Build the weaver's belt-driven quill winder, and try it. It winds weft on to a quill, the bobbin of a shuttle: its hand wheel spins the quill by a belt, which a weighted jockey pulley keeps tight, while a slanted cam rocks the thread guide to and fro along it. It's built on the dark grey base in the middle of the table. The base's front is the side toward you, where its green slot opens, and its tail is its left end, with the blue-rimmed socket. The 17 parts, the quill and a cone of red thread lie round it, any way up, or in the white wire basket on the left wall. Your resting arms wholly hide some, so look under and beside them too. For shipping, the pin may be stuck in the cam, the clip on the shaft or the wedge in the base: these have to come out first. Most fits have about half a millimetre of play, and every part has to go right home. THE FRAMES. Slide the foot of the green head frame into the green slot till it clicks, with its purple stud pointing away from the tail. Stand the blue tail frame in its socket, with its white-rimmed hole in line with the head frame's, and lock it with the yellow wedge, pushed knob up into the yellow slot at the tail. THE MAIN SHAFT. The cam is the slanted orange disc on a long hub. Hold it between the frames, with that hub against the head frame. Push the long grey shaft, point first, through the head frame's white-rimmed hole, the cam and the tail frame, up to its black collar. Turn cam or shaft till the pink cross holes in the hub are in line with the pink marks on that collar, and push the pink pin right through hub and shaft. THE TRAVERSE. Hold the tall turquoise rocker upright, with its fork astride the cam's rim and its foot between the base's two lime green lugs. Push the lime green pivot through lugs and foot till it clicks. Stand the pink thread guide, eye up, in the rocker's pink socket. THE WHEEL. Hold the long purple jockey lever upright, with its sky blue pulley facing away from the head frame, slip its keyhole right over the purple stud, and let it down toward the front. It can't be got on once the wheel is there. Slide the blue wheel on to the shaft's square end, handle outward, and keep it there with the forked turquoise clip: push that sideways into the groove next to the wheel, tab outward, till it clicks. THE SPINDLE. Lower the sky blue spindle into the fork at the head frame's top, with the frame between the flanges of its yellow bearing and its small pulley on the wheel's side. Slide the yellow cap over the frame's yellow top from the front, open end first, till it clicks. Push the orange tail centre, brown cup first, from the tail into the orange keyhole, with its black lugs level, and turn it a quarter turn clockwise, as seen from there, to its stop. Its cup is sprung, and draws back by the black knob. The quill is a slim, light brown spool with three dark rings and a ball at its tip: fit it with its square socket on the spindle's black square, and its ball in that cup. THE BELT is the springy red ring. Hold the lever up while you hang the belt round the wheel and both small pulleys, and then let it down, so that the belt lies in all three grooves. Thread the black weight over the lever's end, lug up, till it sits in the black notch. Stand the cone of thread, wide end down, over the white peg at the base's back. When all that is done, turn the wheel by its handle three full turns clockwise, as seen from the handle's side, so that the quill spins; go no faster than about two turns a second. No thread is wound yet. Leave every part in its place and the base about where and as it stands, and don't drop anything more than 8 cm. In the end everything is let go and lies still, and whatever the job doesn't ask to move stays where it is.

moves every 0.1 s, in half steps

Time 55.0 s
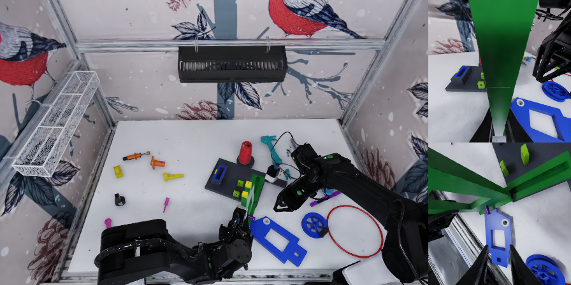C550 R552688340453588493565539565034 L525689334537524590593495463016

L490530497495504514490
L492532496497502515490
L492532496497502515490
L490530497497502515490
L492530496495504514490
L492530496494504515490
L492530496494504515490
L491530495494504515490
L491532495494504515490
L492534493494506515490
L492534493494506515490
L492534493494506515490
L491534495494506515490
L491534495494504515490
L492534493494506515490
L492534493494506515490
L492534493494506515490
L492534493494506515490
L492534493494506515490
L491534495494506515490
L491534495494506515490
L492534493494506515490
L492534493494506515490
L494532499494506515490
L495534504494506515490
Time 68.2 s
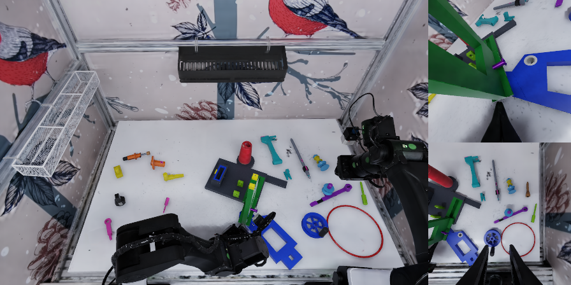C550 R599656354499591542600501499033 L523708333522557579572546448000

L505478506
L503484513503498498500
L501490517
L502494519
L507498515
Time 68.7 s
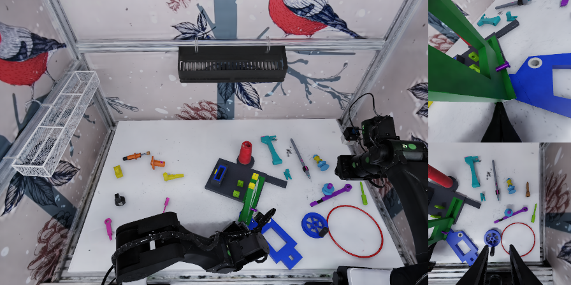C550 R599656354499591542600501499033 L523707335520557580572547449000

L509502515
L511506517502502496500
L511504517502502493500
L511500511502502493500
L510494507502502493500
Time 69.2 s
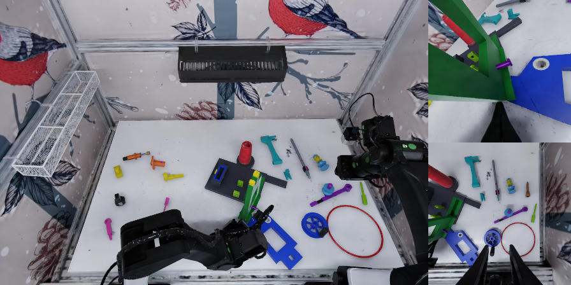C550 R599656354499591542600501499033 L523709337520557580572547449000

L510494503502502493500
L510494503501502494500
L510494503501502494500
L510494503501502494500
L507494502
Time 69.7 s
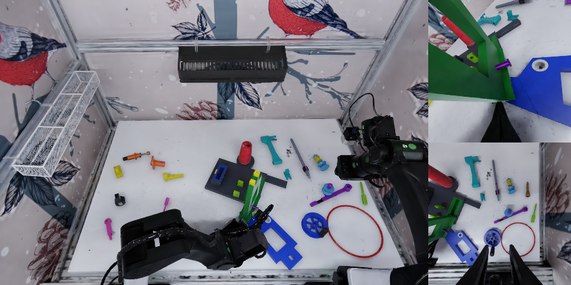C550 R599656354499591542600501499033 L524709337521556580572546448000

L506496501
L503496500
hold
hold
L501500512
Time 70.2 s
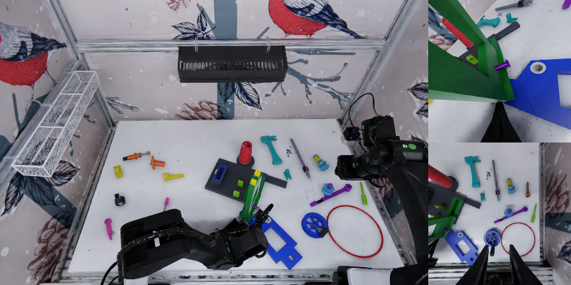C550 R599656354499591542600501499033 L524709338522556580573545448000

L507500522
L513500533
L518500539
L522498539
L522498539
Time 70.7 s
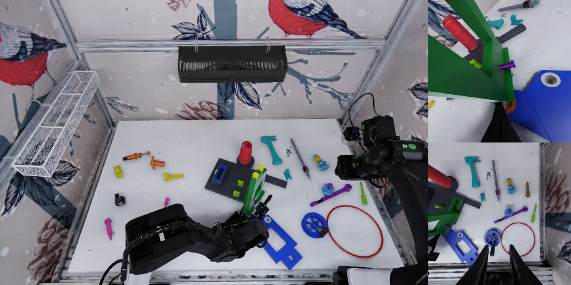C550 R599656354499591542600501499033 L526709344521555581574545450000

L522500536
L522502536
L522502536
L521504534
L514504522
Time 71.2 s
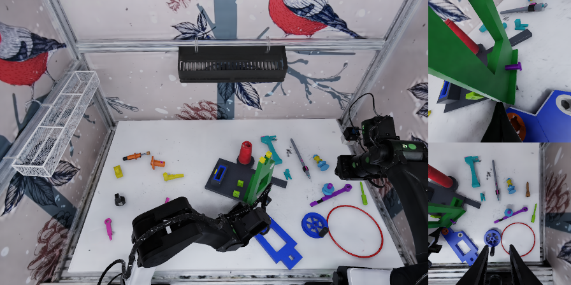C550 R599656354499591542600501499033 L529708352521555581574545450000

L516504518
L515504516
L516504518
L514506515
L514500515500502500500
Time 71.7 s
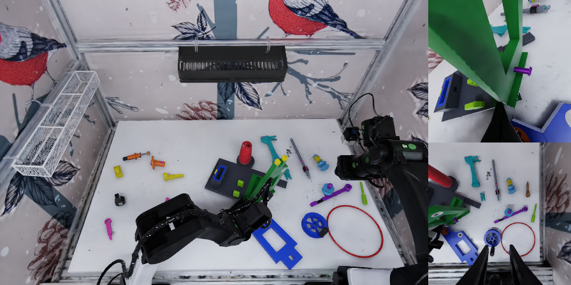C550 R599656354499591542600501499033 L531708356521555581574545450000

L515494519503502498500
L511494514
L507498510
L505500504
L506502501
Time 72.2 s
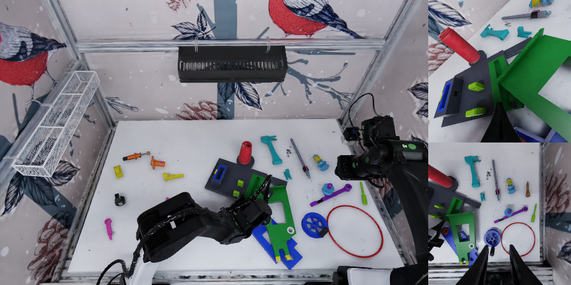C550 R599656354499591542600501499033 L532707358522553582574545450000

L504504499
L504504499
L504504499
L502504499
hold
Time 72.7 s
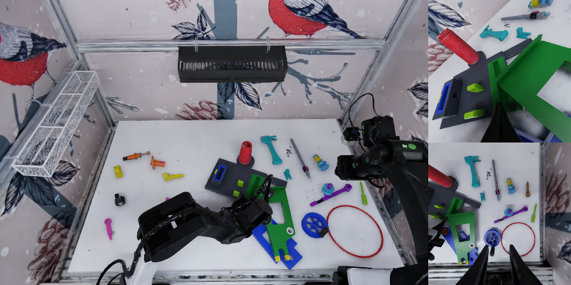C550 R599656354499591542600501499033 L533707358523553582574545450000

L498504497
hold
L499502498
hold
L499502498
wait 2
L498502491
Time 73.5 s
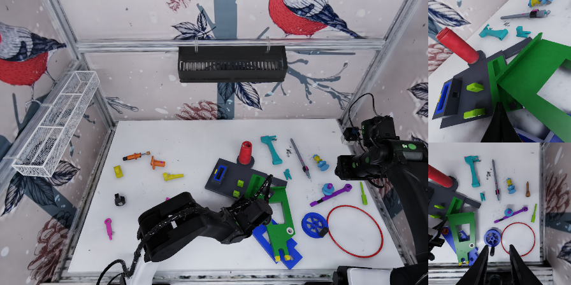C550 R599656354499591542600501499033 L533708358523554581574545450000

L498504484498500501500
L497504480
L494506482498500501500
L490506480
L486506478498498501500
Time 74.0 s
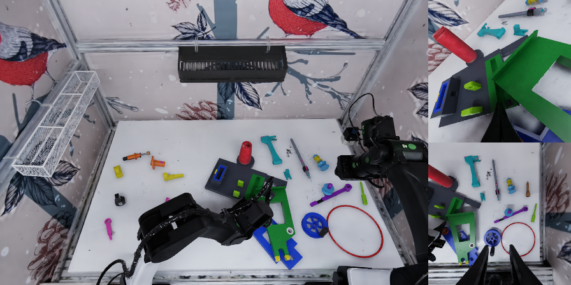C550 R599657354499591542600501499033 L533709356523555580573546448000

L483506478
L487500483
L489494489
L488490494
L489488496
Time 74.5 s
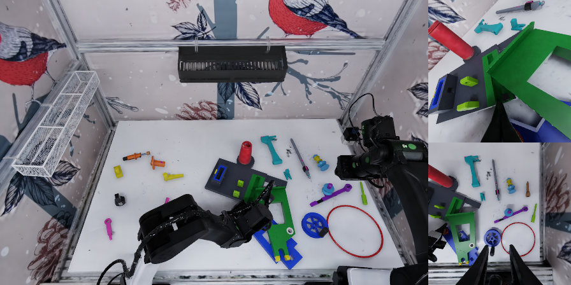C550 R599657354499591542600501499033 L532710354523556580572546447000

L489488496
L489488496
L492486496
L496484498
L498486501
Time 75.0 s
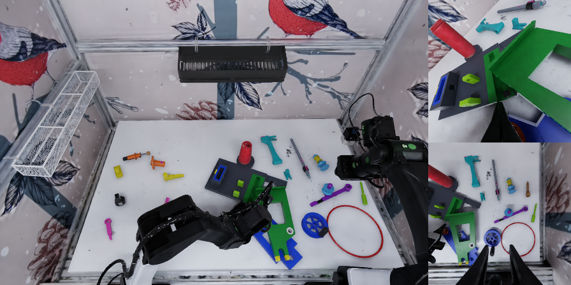C550 R599657354499591542600501499033 L531710354522556580573545449000

L498492501
hold
hold
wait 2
L495500486
L489500473
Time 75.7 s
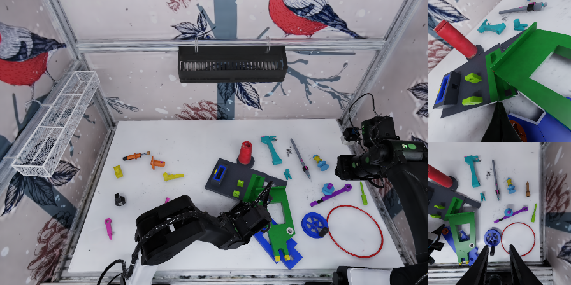C550 R599657354499591542600501499033 L530709353521555580573546449000

L484498459
L485492454
L482492453
L479494456
L482498471
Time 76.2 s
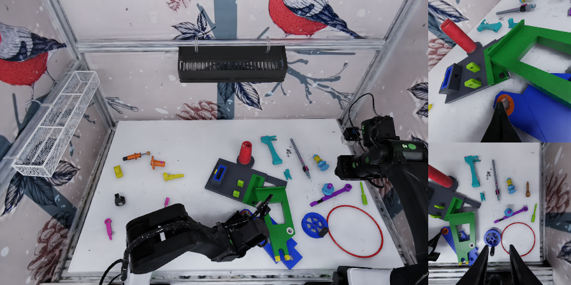C550 R599657354499591542600501499033 L527708343523555580573545448000

L483502475
L483502478
L483502475
L486502478
L488500481
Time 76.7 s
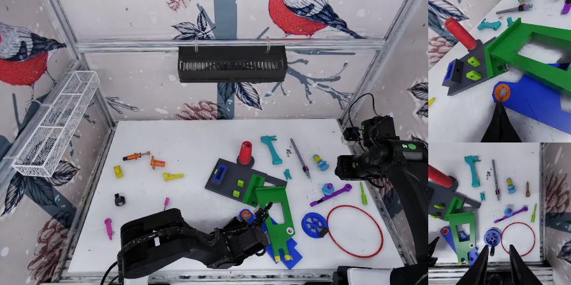C550 R599657354499591542600501499033 L525708338523554581573545449000

L486502485
L488502484
L488502484
L488504484
L490504490
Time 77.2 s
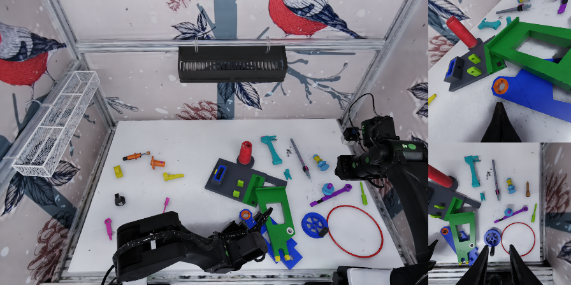C550 R599657354499591542600501499033 L524707335523554581573545449000

L492504496
L494502499
L494504499
L494502499
L497502500
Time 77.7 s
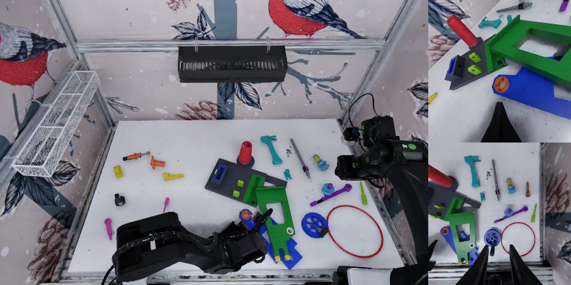C550 R599657354499591542600501499033 L523708335522555581573545449000

L500494500
L506486501501502502500
L511478501
L515472503
L517480512
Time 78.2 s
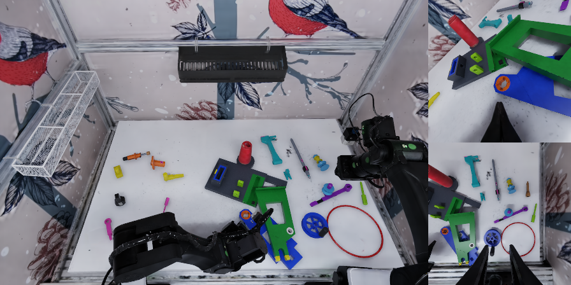C550 R599657354499591542600501499033 L523706335522555581573546449000

L515488519502500499500
L512496519
L512502519
L513506523
L515508523
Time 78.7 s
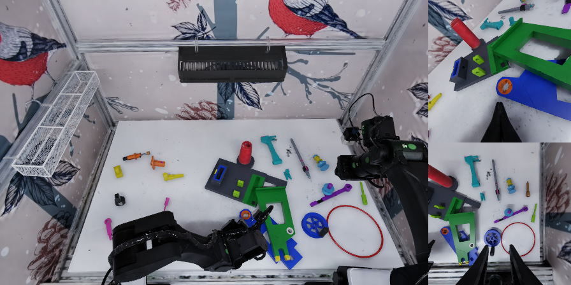C550 R599657354499591542600501499033 L523705337521554581573546450000

L517514522
L519518521
L520518520
L519516515
L520512510
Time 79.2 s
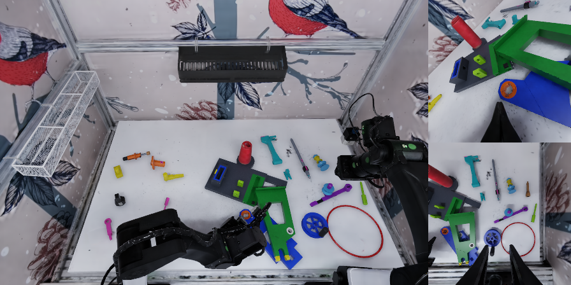C550 R599657354499591542600501499033 L522707339520554582574547451000

L520510507498506497500
L519510505
L519512505
L516512505
L515510506
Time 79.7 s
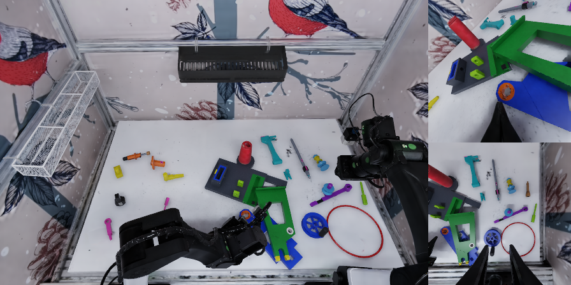C550 R599657354499591542600501499033 L524708340521554581573546450000

L511504504
L508500501
L504498499
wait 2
L503500510
L509500521
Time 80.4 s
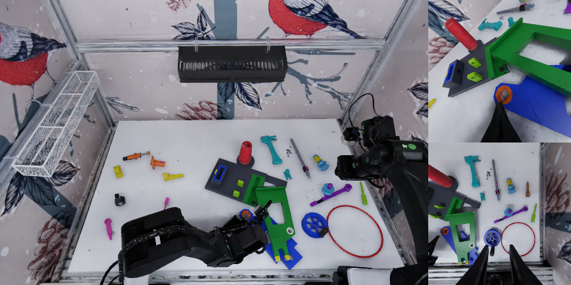C550 R599657354499591542600501499033 L525708341523554581573545449000

L512500531
L512500536
L512500536
L514500535
L516500533
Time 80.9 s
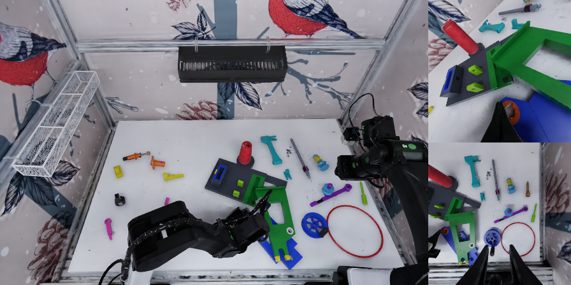C550 R599657354499591542600501499033 L528708348522554581573545450000

L517500535
L517502535
L514502535
L510502523
L509500518
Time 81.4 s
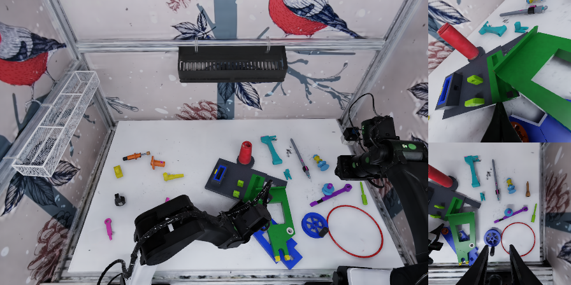C550 R599657354499591542600501499033 L531708354522554581573546449000

L509498518
L509498518502500499500
L505500516
L504492515503498498500
L505484516505496494500
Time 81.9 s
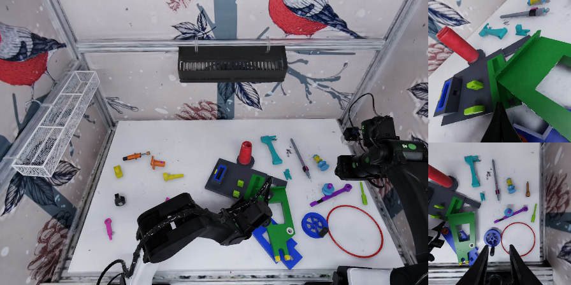C550 R599657354499591542600501499033 L532707357522554581574546450000

L504482515505498494500
L503488510504498495500
L499494506
L500496503
L500496503
L500496503
L500496503
L500496503
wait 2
L497502492
L495506484500500503500
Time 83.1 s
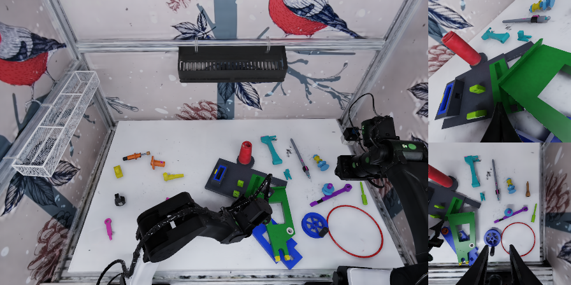C550 R599657354499591542600501499033 L533706359523552582575544451000

L496508478498502504500
L492510476
L488514474496500505500
L484516472495500506500
L481516472495500506500
L480514470495500506500
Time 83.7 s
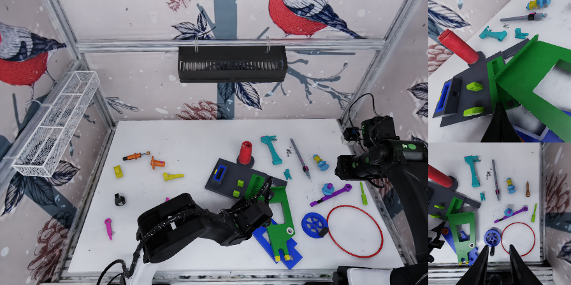C550 R599657354499591542600501499033 L533707357524553582574545450000

L481510475496500505500
L484504479
L486498485
L487496487
L487496487
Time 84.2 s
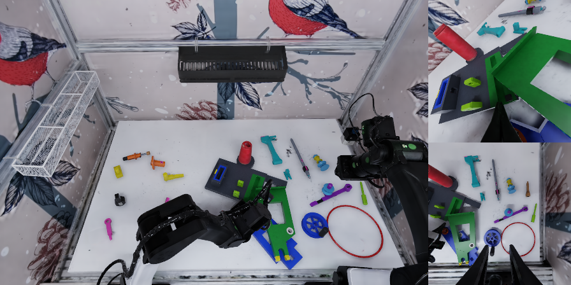C550 R599657354499591542600501499033 L531709355523554581573545449000

L490496490
L494494495
L496496498
hold
hold
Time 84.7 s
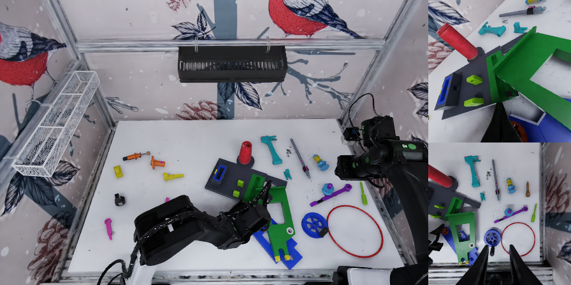C550 R599657354499591542600501499033 L531708354523554581573545449000

hold
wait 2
L498500491
L496502485
L494502482
L496500488
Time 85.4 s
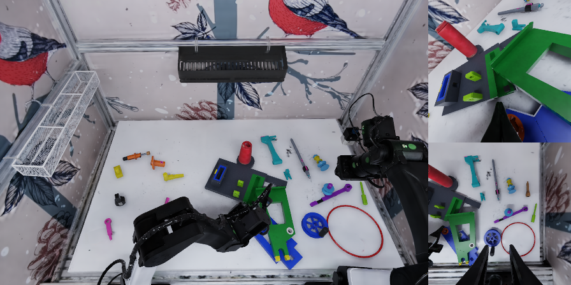C550 R599657354499591542600501499033 L530709351523555581572546448000

L495498491
L495498491
L495498486
L496498488
L500498493
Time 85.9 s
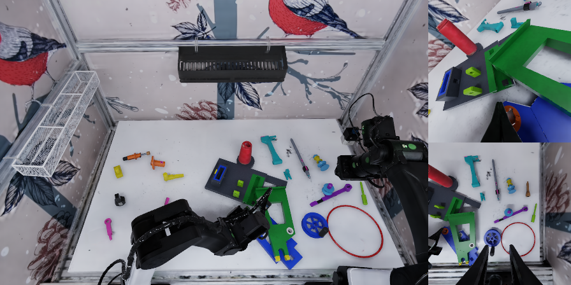C550 R599657354499591542600501499033 L528709349523555581572546449000

hold
hold
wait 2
L504486502
L508476504
L511470511499498498500
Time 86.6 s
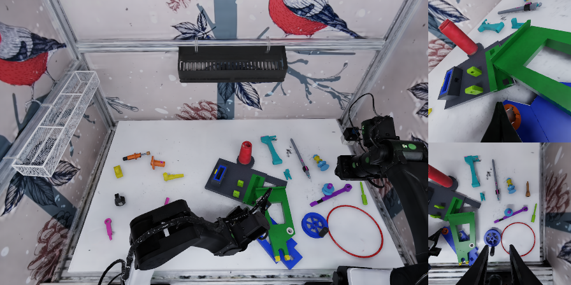C550 R599657354499591542600501499033 L528708349522555581573546449000

L515466519
L518480529
L516496533
L511514537
L511526537
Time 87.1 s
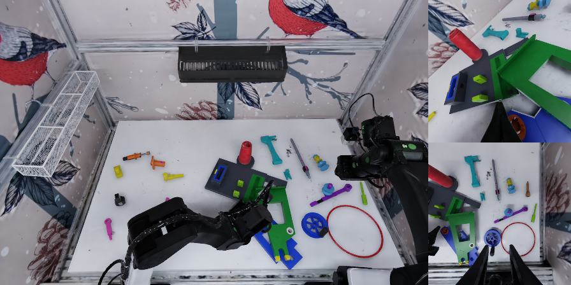C550 R599657354499591542600501499033 L530704353521553582575545452000

L514534527496504505500
L518526524498506501500
L521514524
L522506526502504496500
L522498529502502493500
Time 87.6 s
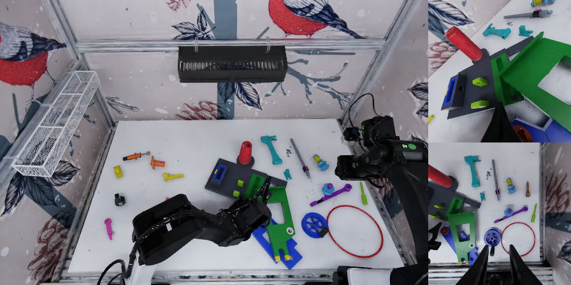C550 R599657354499591542600501499033 L530705356521553582575545452000

L523494530504502492500
L520498523502502493500
L519504518
L517512512
L516514511
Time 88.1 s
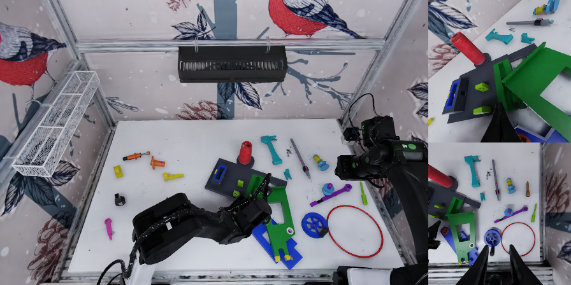C550 R599657354499591542600501499033 L531703358522551584577543454000

L513514510
L513514510
L512512509
L508508504
L506502501
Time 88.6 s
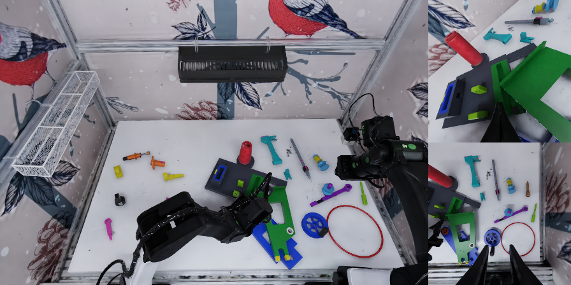C550 R599657354499591542600501499033 L533705360523551583577543453000

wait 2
L497506490500502503500
L495510481498502504500
L493514475496504505500
L491516475496502505500
L488518471496502508500
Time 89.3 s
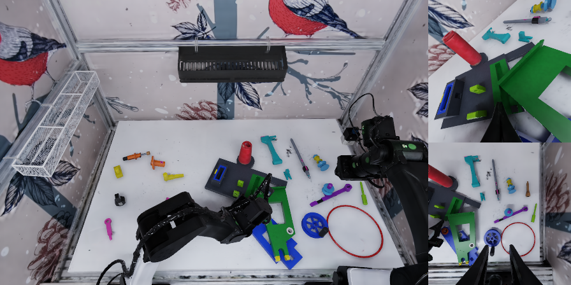C550 R599657354499591542600501499033 L533706359523552582576543451000

L488518471496502508500
L485518471496502508500
L480520470495500509500
L478518471495500509500
L482512476495500506500
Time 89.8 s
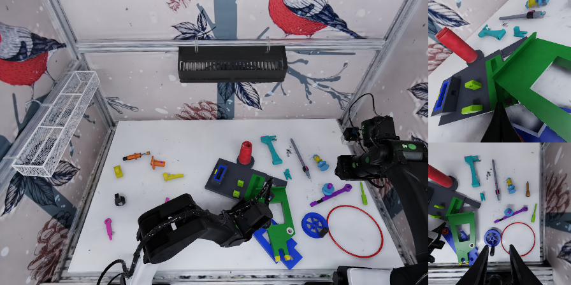C550 R599657354499591542600501499033 L533708356524553581574545449000

L483508481
L483504485
L485502487
L486502485
L489498489
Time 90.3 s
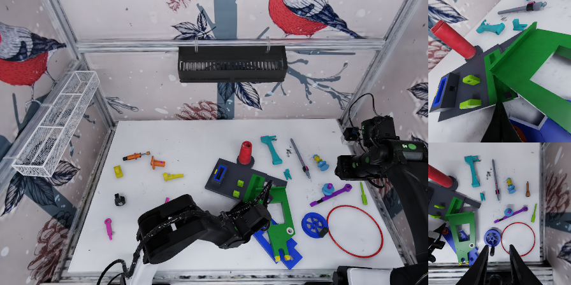C550 R599657354499591542600501499033 L531710354522556580572546448000

L495492494
L499488498
L498492501
hold
hold
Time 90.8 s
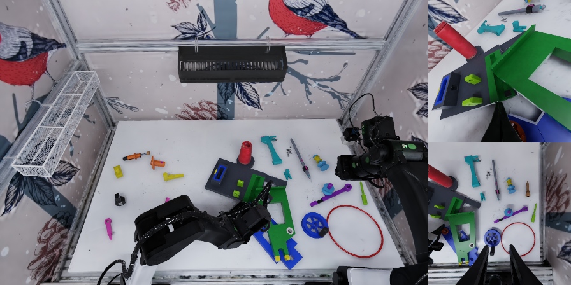C550 R599657354499591542600501499033 L531709353523555580573545448000

hold
L495500494
L493500488
L493498485
L497496490
L497494492
